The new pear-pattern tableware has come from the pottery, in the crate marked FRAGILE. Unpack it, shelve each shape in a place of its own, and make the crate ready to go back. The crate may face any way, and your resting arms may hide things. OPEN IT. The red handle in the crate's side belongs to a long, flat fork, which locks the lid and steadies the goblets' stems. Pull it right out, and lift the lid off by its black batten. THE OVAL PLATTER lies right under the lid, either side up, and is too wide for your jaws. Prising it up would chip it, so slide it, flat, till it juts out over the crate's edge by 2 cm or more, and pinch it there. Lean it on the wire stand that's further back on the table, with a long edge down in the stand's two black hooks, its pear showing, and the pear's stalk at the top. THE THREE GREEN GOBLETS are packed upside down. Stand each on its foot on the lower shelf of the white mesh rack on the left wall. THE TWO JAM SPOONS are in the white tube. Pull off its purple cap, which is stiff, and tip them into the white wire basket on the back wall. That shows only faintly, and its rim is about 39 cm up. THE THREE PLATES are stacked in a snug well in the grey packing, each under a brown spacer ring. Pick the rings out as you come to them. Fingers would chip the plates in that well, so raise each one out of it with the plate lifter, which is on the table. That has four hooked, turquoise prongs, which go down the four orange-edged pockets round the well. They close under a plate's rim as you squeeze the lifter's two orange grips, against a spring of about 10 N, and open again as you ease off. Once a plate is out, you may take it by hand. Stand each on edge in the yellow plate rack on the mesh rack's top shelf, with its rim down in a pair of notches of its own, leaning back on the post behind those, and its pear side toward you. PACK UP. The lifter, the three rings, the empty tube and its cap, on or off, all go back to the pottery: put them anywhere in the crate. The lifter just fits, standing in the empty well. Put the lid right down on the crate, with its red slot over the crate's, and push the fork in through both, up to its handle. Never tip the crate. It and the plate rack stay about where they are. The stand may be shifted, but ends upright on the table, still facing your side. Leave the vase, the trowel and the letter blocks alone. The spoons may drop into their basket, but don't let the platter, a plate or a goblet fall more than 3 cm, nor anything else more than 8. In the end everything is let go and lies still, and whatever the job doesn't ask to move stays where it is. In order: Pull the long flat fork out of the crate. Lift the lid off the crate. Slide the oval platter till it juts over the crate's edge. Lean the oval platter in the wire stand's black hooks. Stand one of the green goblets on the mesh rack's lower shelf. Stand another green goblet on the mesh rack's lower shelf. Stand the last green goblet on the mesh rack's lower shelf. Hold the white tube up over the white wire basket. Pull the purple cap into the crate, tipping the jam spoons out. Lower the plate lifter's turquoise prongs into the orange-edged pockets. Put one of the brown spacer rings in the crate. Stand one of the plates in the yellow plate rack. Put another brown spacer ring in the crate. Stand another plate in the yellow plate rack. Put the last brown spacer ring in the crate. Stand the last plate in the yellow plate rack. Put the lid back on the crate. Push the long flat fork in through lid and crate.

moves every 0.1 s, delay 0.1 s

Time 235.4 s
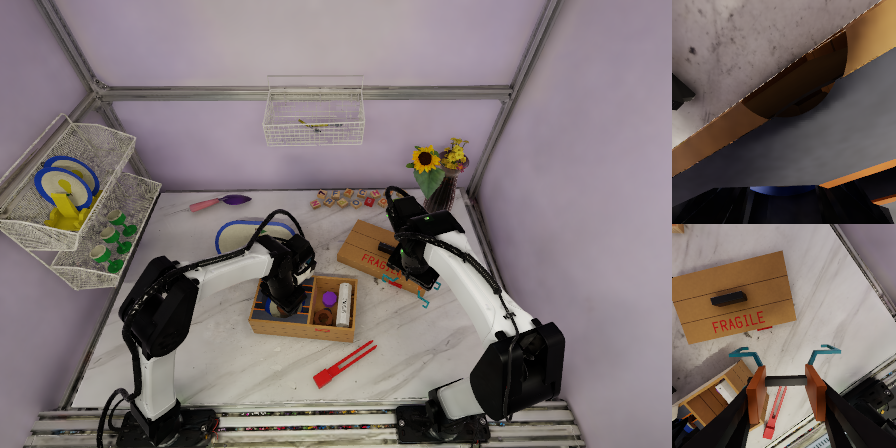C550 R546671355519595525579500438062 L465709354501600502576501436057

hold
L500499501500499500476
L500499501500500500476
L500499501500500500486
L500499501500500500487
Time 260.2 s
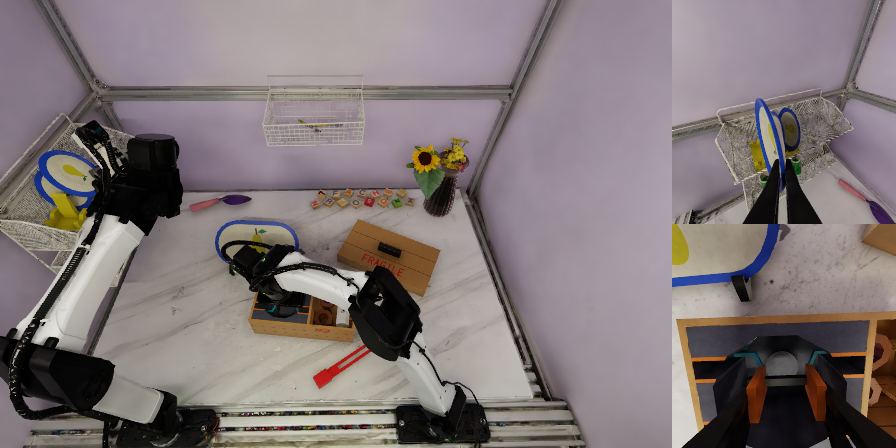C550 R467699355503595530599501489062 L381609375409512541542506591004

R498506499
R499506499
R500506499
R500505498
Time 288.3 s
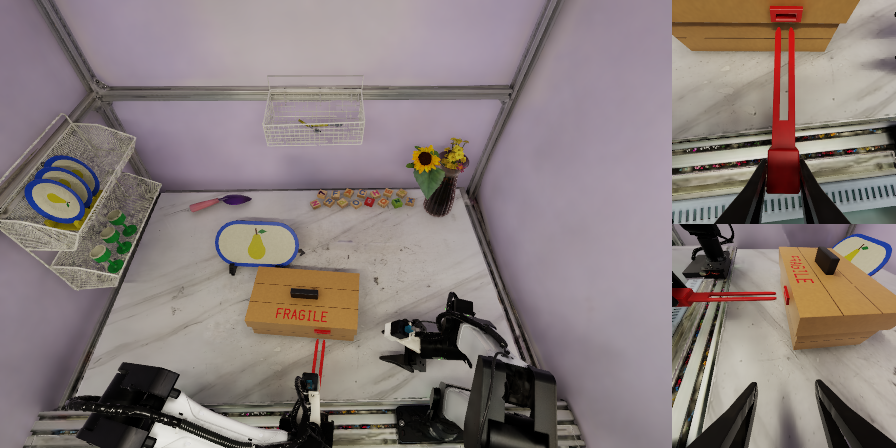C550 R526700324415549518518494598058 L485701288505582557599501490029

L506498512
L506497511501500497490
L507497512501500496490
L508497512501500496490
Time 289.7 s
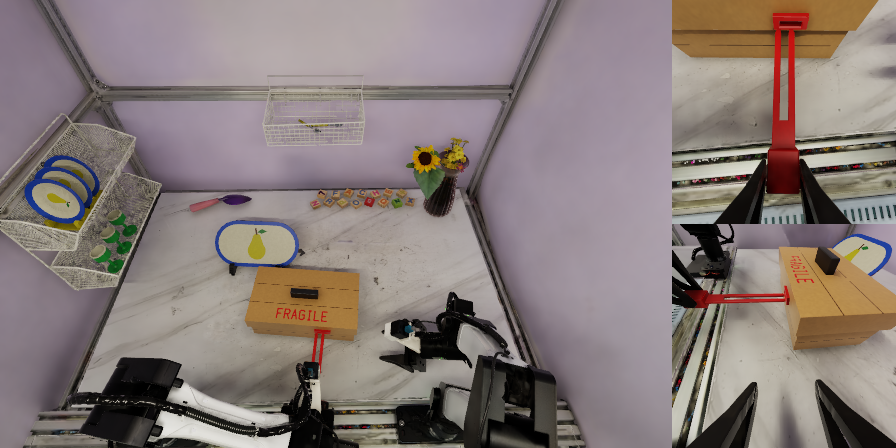C550 R526700324415549518518494598058 L485703293504582556600502491029

L506495506502500498490
L505496506503500498490
L505496506503500498490
L505496506503500498490
L505496506503500498490
L505496506503500498490
L505496506503500498490
L505496506503500498490
L505496506503500498490
L505496506503500498490
L505496506503500498490
L504496500503501499490
L503496494
L503496490
L504496486
L503497484
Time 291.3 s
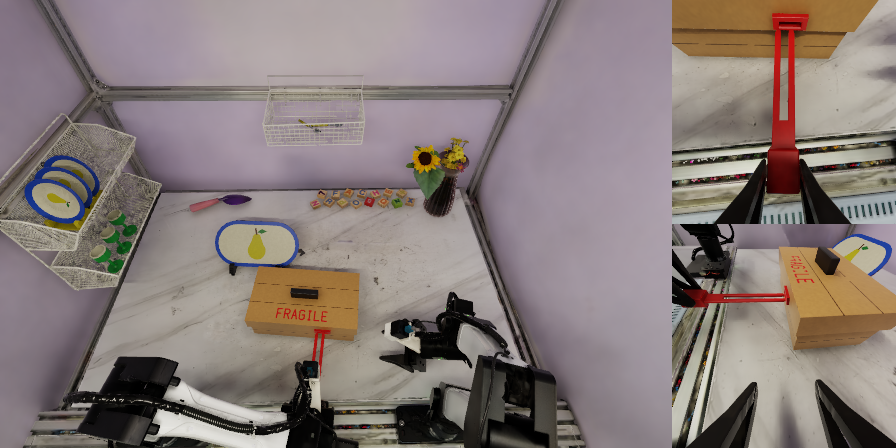C550 R526700324415549519518494598058 L485702293505583556600500491029

L501498482502501501490
L499500482
L498501484501500503490
L495504489499499504490
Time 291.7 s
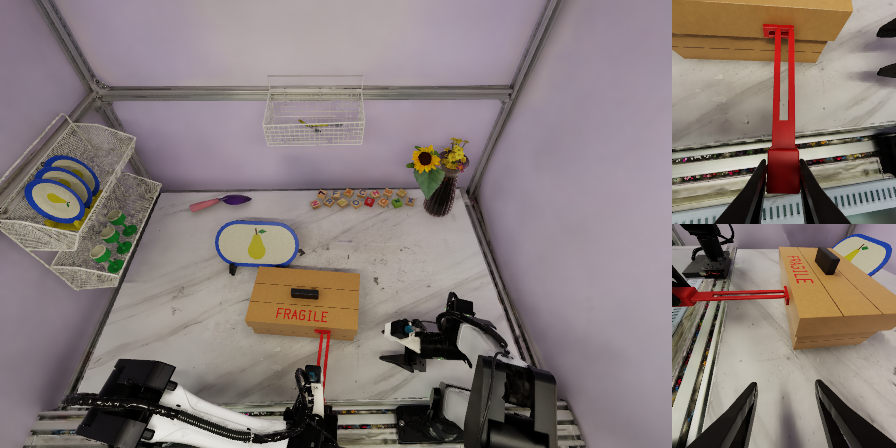C550 R526700324415549519518494598058 L488699291509581559599496489029

L491508494498499505490
L489509496498498506490
L489510497497498505490
L489510496497498505490
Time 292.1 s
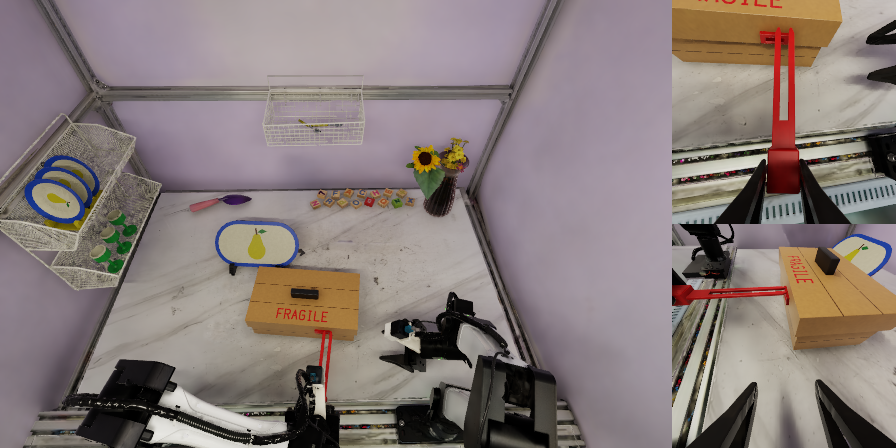C550 R526700324415549519518494598058 L489698291510579560599495490029

L489510494497499505490
L489510491497500505490
L489510491497500505490
L489510491497500505490
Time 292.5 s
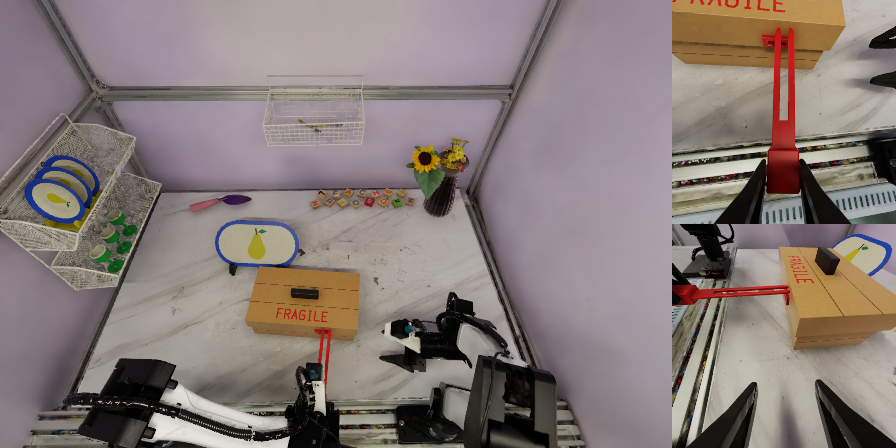C550 R526700324415549519518494598058 L489698292510579560599495490029

L490509490497499505490
L491508491497499505490
L491507492497499504490
L493507493497499504490
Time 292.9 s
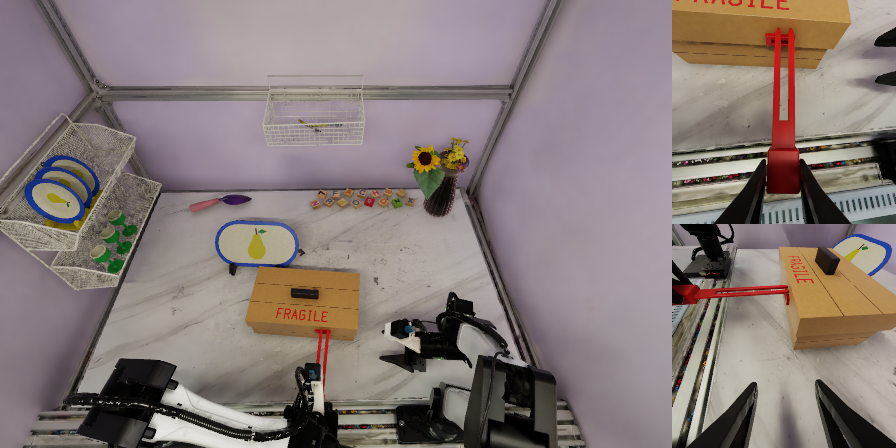C550 R526700324415549519518494598058 L488699292508580560600497491029

L496506494497500503490
L497505497
L499503498
hold
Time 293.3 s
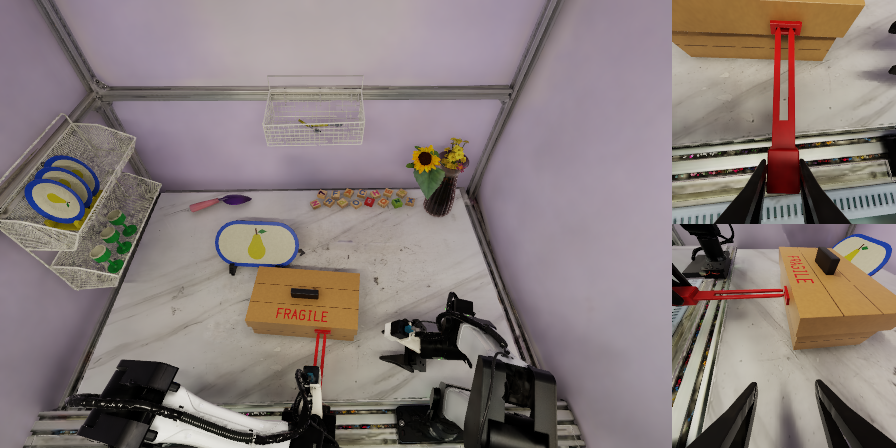C550 R526700324415549519518494598058 L486700290506581558600499491029

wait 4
L502501501
L503503502
L503502502
L503500502
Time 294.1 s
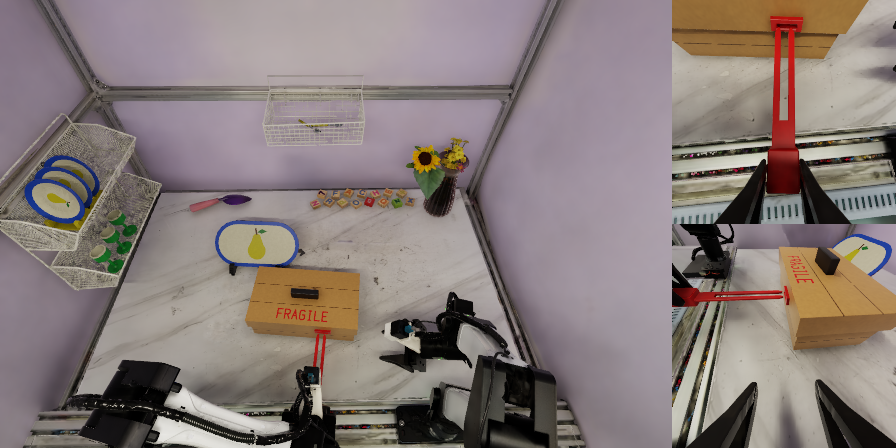C550 R526700324415549519518494598058 L486701290505582558600500492029

L503499503
L504500504
L504499505
L504499506
L504499507
L504499508
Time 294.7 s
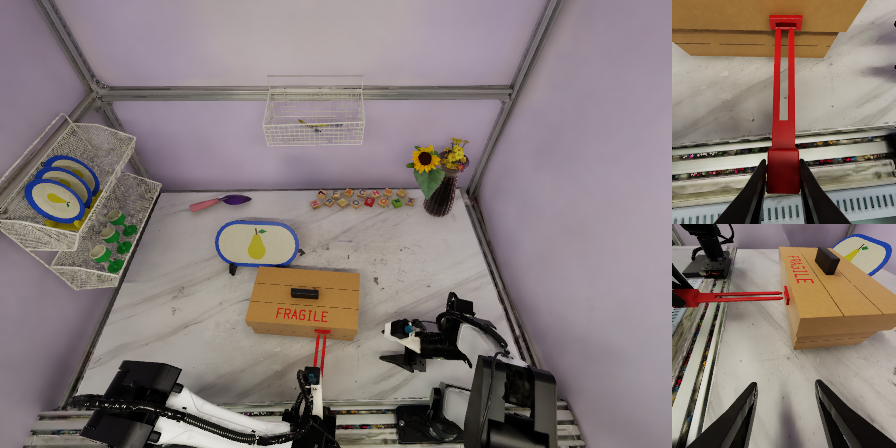C550 R526700324415549519518494598058 L486701290505582558600501491029

L504498507
L504498506
L504498505
L503498505
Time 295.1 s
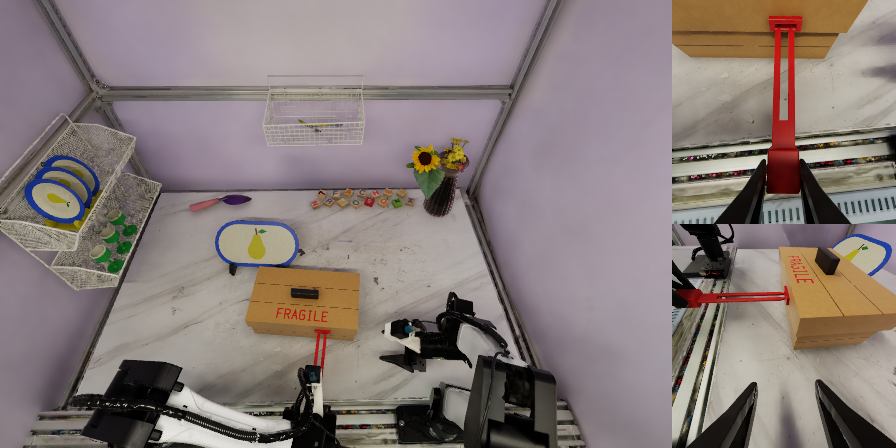C550 R526700324415549519518494598058 L486701291504582558600501491029

L503498505
L503497504
L503497503
L503497503
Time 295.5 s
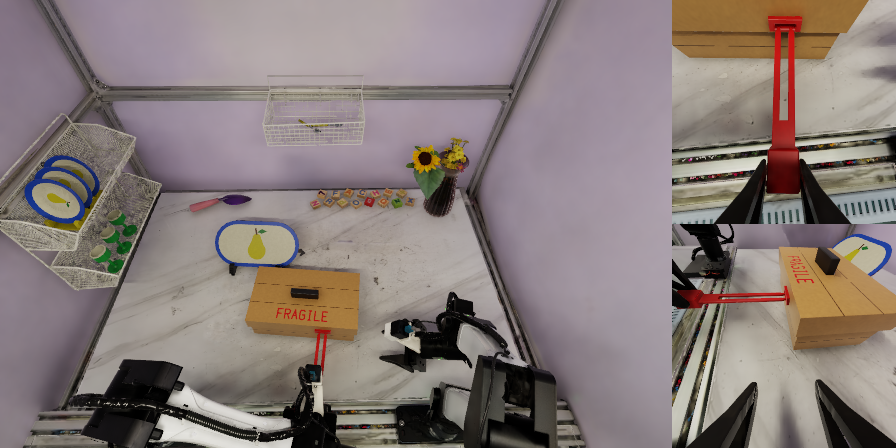C550 R526700324415549519518494598058 L486702291505582558600501491029

L503497503
L503497503
L502498502
hold
L499499498
